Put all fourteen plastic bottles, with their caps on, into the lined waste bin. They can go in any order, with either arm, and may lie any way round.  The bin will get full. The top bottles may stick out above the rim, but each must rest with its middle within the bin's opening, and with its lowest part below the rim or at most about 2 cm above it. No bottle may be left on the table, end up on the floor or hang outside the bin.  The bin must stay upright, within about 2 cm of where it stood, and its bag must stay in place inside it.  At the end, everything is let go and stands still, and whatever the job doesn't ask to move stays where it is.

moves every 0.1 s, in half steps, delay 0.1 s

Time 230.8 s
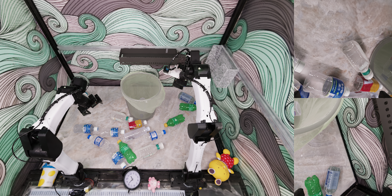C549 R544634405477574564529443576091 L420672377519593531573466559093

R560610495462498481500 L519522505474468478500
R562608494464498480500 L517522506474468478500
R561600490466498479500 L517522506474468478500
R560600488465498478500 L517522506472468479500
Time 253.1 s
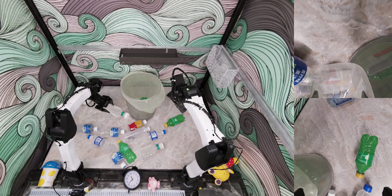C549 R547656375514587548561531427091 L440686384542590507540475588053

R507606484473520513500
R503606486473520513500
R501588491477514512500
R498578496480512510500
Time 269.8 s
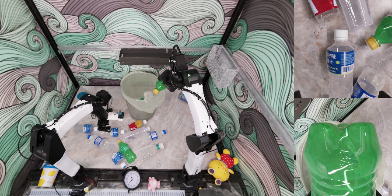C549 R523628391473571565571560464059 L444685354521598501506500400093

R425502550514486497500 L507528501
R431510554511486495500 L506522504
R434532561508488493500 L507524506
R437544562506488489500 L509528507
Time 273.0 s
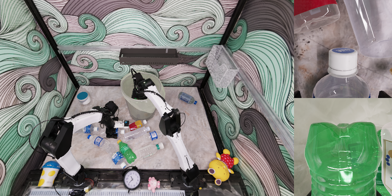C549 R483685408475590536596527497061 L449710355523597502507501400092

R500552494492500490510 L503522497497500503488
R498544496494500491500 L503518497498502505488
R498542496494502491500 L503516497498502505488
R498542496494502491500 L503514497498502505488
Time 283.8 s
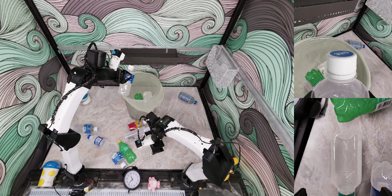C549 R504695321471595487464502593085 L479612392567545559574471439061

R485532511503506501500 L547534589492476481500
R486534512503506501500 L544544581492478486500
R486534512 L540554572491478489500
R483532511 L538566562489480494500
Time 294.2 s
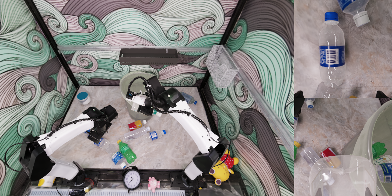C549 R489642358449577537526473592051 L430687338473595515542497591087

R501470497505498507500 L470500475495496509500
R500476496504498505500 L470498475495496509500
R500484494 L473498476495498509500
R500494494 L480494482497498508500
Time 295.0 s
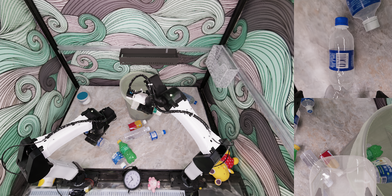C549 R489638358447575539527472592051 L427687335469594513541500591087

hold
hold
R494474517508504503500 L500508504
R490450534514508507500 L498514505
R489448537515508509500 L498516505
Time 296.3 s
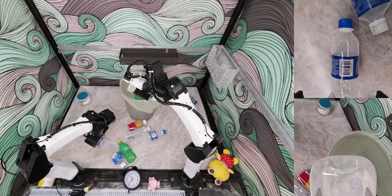C549 R484617374443558558540458581051 L424692335468594511540502592087

R476478611516524517500 L500524515
R475498614508526520500 L498526516
R473512615503528523500 L499526518
R474526612498528522500 L499526518
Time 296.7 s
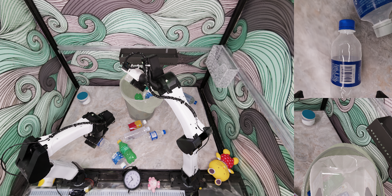C549 R480615387444551565550458576051 L423696335468594511539502592087

R479540606492530523500 L500526517
R484552599486532525500 L500526515
R492566585480534525500 L500528517504502498500
R495574578476536525500 L499528518
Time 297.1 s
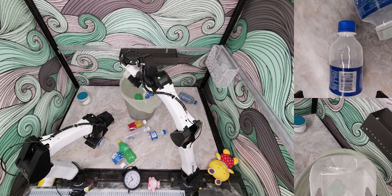C549 R477621398447550568561467572051 L422699335469594512539502592087

R498586570469538524500 L499530518
R499602565464540523500 L498532516
R501612560459542521500 L498532516
R506610552459542521500 L498532516
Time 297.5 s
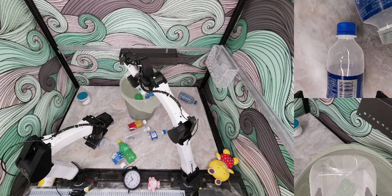C549 R476633406452556567575487564051 L421703336469594513539501592087

R509612544458542519500 L498532516
R512614540457542517500 L497532514
R511618537457542517500 L497530514
R505624534457542516500 L498528516
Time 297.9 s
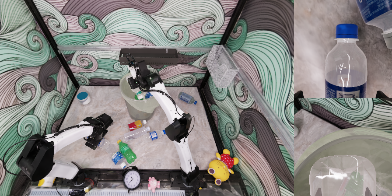C549 R477646410457565563586507551051 L419707337469594513539501592087

R499620530464538513500 L500528515
R497608525471532509500 L500526515
R496594521480526508500 L501524513
R494582522485520506500 L501520513
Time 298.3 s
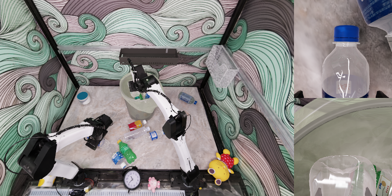C549 R477659411461572558591518538051 L419710337469594513539500592087

R492570523491518506500 L500518511
R490554523495514504500 L499516509
R492554523496512502500 L499516509
R496548521498510501500 L499514509
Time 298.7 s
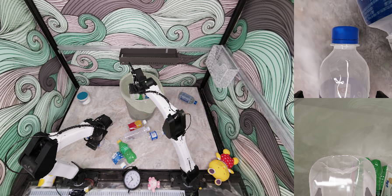C549 R476665412463574556592523531051 L418711338469594513539500592087

R498552520497510499500 L501514508
R499558518497508497500 L500514506
R499548518499508498500 L500512506
R500544517501506497514 L499514507498500501494
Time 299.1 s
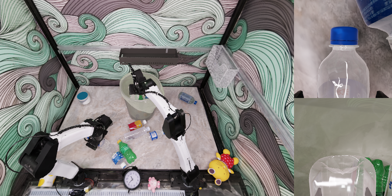C549 R476669412463575555592524529051 L418712338469594514539500592087

R502540514501506497514 L499516507498500501494
R502528514502506499510 L499516507498500501488
R502516514504506498500 L500512506500502500488
R501510513504506498500 L500510506500502500488
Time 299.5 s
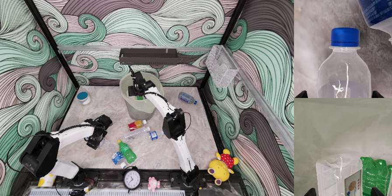C549 R476673413463575555593524529064 L418712338469594513539500592072

R501510513504506498500 L500510506500502500488
R503512512504506498500 L500508506500502500488
R502512510 L502508506500502500488
R502514506 L502506504498502501488
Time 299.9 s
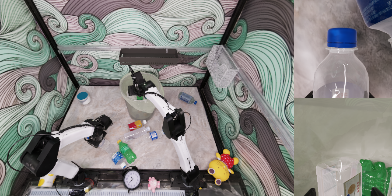C549 R476673414464574556593524528064 L418713339469594513539500592058

R502508504 L501504502498502501488
R500506500 L501504502498502501488
R500506500 L501504502498500501494
R499508498 L500504500500500500494
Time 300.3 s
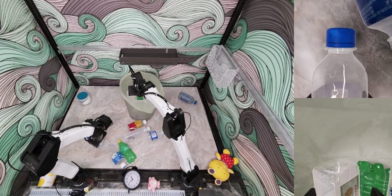C549 R476673415465574557594523527064 L418713339469594513539500592055

R499504498 L500504500500500500494
R499504498 L500504500500500500504
R499504498
R499504498
R499504498
R499504498
R499504498
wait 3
R509468501502498499500 L505486502
R518434501503496497500 L508468503
R526408500511494495500 L513454505502502499500
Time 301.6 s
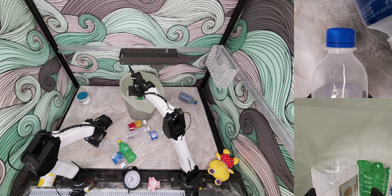C549 R477671414465574557594523527064 L418713339469594513540500592055

R532400493515492494500 L516444508
R543418484513492488500 L516442508505502496500
R542430487511494489500 L512452504
R547400487520494492500 L515448505505504496500
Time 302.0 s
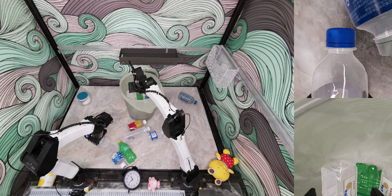C549 R478663414465573559593520531064 L419708341469594513540500592055

R550382486525492492500 L520444507507506495500
R556368484530490490500 L525436514509506494500
R550386486527494493500 L522444511509506494500
R571380488529492491531 L523434514508508493500
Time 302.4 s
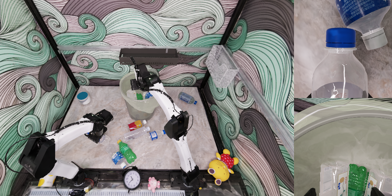C549 R483651413465568564592512537064 L422701343471594517541497591055

R592378488530490488531 L529424518510510492500
R605392494527490487516 L537410526513514490500
R608404495523490486500 L541408526514516488500
R596428491515488489500 L538410523514516488500
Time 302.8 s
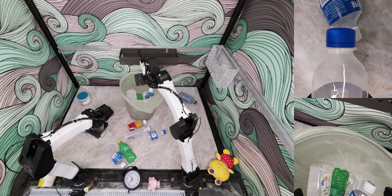C549 R496639414467563571592504540094 L425693347474594522545492589055

R585446491511486489500 L537412522514516488500
R585456491507486491500 L541410522514518486500
R591452489510486492500 L543410521514518486500
R592446486511486495500 L544410523514518486500
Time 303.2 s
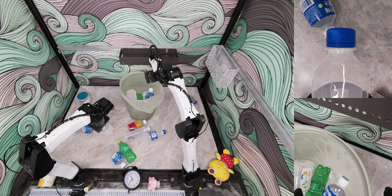C549 R510636416468563571591498542094 L429682353479593530550484585055

R590450487511486495500 L546414522514520486500
R587462486509486494500 L548420523514520486500
R583476487505484491500 L551424525511522485500
R580492489504484490500 L552424526513522484500
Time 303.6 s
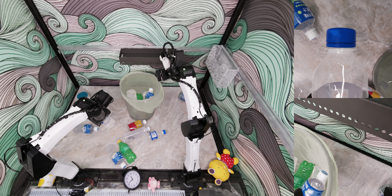C549 R526633417468562572589494544094 L434669358486591540555474579055

R579500492504482488500 L553422528513522484500
R575510493501482487500 L552420526515522485500
R568520496501480487500 L554418527515524485500
R561538501496480484500 L554420527517524484500
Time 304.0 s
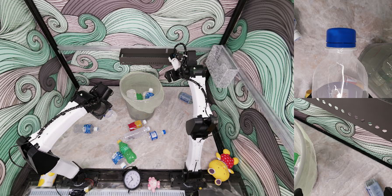C549 R542635418469564570587488548094 L440658365494588548560465572055

R557554507493480483500 L554420527517524482500
R551572509489480483500 L556420527517524484500
R549578510489480483500 L557420529519526484500
R549578508489480483500 L557420529519526484500
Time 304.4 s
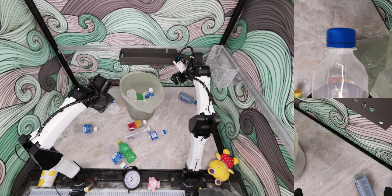C549 R550642420471569566583483554094 L445649370502584554564457564055

R546580507489480483500 L556426527519524484500
R547584509489480483500 L556430527519524484500
R548586506487480484500 L554436526517522484500
R549586508489480485500 L554440526517520484500
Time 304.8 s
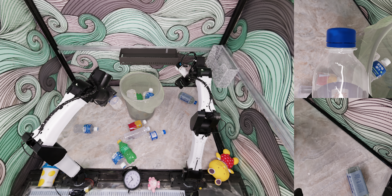C549 R558654422473575561577479560094 L450640375509580560567451555055

R551584507489482485500 L554440526517520484500
R550582506491482484500 L551444525517520484500
R549580508493482483500 L550446521517518484500
R549582510493482483500 L547450520517516484500
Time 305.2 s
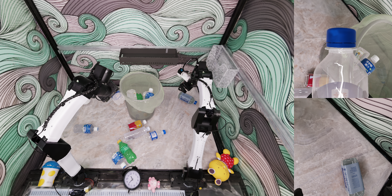C549 R566667423475580554571477567094 L454636379515577562569447549055

R550578512493482483500 L544452519515516485500
R540560508495486487500 L540456514515514485500
R536548505497488488500 L539458512514512486500
R530530505500490489500 L533460508514512488500
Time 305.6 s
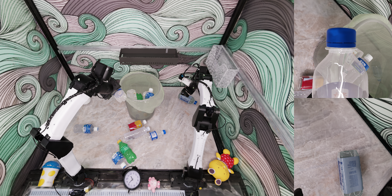C549 R572679424477584549564476573094 L457634382518575564570445545055

R530530505500492489500 L533460508513512488500
R529536503496492491500 L533462506512512487500
R527538502495494493500 L535462505512510487500
R523532499496494495500 L532464504512510487500
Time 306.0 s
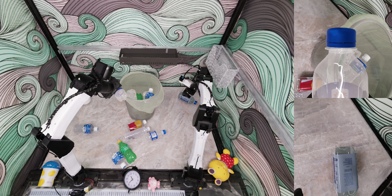C549 R575683425479585548560472575094 L458633383519574565571444543055

R522520500498496496500 L532462504512510487500
R520514501500496496500 L532462504512510487500
R520518501 L532462504512510487500
R519524499497496497500 L532462504512510487500
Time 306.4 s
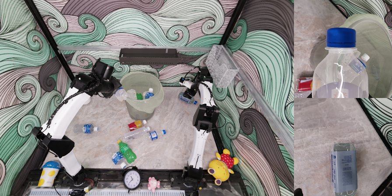C549 R578686426481586548558470576094 L458633383520573565571444542055

R514524497 L529462503512508487500
R511522495 L529462503512508487500
R509514496 L529464501510508487500
R509508494 L529464501510508487500
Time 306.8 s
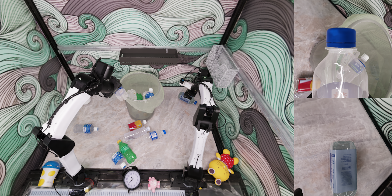C549 R578688426481586547556470577094 L459632384521573566571443541055

R509508494 L526468500509508490500
R509508494 L517480500506506493500
R507508495 L509492501
R505508496
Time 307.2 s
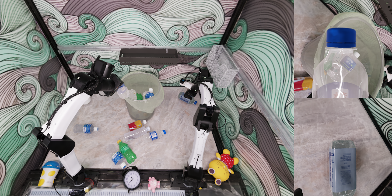C549 R579688426481586547556470577094 L462628384526569568569438537055

R498506496
R497502497
R497498497
R497496499
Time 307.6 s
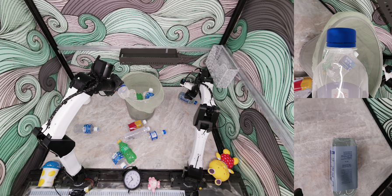C549 R580689425481587546556471577094 L463628384527569568569438536055

R498494501
R498494501
R497496503
R496498502
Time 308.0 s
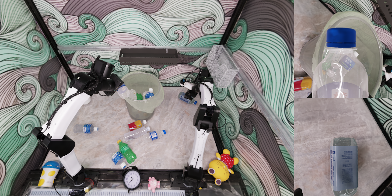C549 R580689425481587546556472578094 L463628384527569568569438536055

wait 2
R496508506 L519494520506506500500
R496518512 L541484542513512501500
R496528517 L557478559519518499500
R498534520 L567486563520524502500
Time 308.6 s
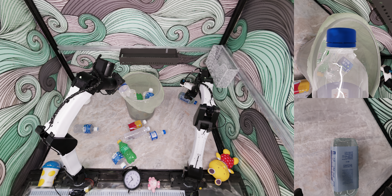C549 R580690425480587545556472578094 L465627388528567569570437532055

R498532522 L570498560520526507500
R496528523 L572500559523526508500
R495528524 L572514555520528511500
R493532525 L571526551519530514500
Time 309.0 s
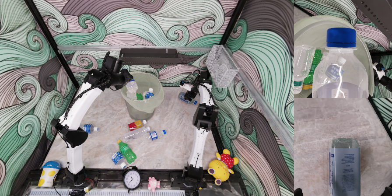C549 R580695427480587545556473578094 L476629398534562571576437519055

R491534525 L569532547518530517500
R489532526504498498500 L568540539517530521500
R487528527 L567546533515532522500
R487520527506500500500 L561546527515530522500
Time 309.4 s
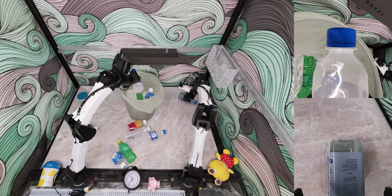C549 R580701429480588544556473578094 L485637405537561569583445504055

R488520529506500500500 L550552523512530523500
R488520529 L544560519508530525500
R488524529 L529570512500528526500
R486526525 L516580507494526528500
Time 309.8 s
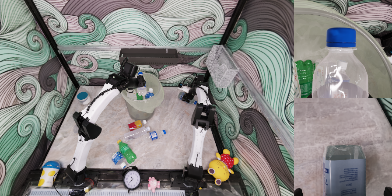C549 R579706432480587545556473578094 L493649409539565565590458489055

R488524524 L504582500490524528500
R488518522 L491578495486518525500
R489514522504500498500 L485568495485512521500
R489510520 L483558494485508517500
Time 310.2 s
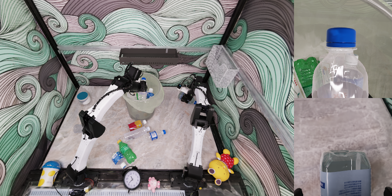C549 R579710434480587545556473579094 L494660409536573558593468481055

R490508517 L483554494485506515500
R490510513 L481548495486504512500
R490508508 L480536499489502509500
R490508508 L480530499490500506500
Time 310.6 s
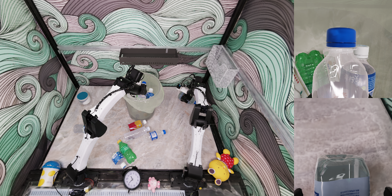C549 R579711436480587546555472578094 L493667408534578553594473480055

R490508508 L485526500491500504500
R490508508 L487528501491500504500
R491508510 L487532501489500505500
R490506508 L487532501489498505500
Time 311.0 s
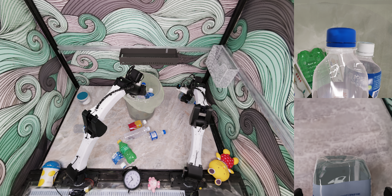C549 R579712436480587545555472579094 L492669408532580551595475480055

R491506510502500499494 L487528501491498504514
R489508509502500499494 L487522499493498503514
R490508508502500499488 L487514501494498502510
R490506506502500499488 L487514501
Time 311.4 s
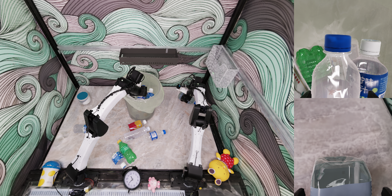C549 R579713437480587546555472578087 L492671407531581549595475480068

R490506506502500499488 L487510501
R489506505500500500488 L487510501
R489508505500500500488 L487510501
R489508505500500500488 L490510502
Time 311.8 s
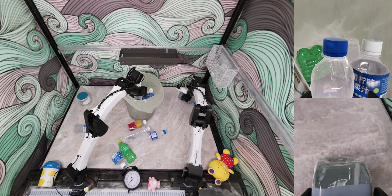C549 R579713437480586546555471578068 L492672408531581549595476480068

R491506504500500500488 L492510501
R494506502500500500488 L497508499
R499508498498502501488 L501504497
R501508497498502501488
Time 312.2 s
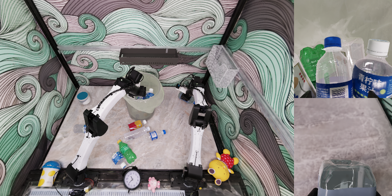C549 R577712438479586547555470578057 L490672408530582548595476481068

R501508497498502501494
R500510496497500499494
R500508496497500499494
R500508494497500499504
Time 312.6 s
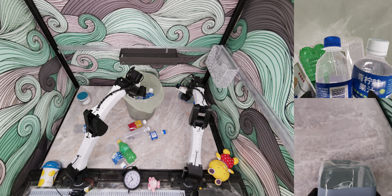C549 R577712439479585548555470578057 L491672408530582548595476481068

R500508494
R501508493
R500508494
R500508494
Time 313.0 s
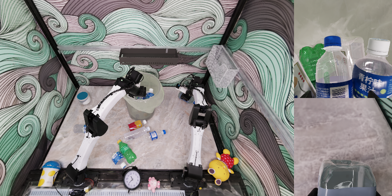C549 R577712439479585548555469578057 L490673408530583548595476481068

R501508493
R501508493
R501494491 L500466506509500494500
R502480488 L502436510518500491500
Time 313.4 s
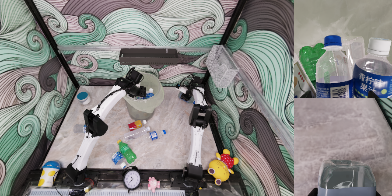C549 R577712439479585548555469577057 L490673408530583548595476481068

R502478488 L504434509518500491500
R500468485496502502500 L512406508527500487500
R500456483 L516380507534498484500
R498446479495502504500 L520354507542498481500
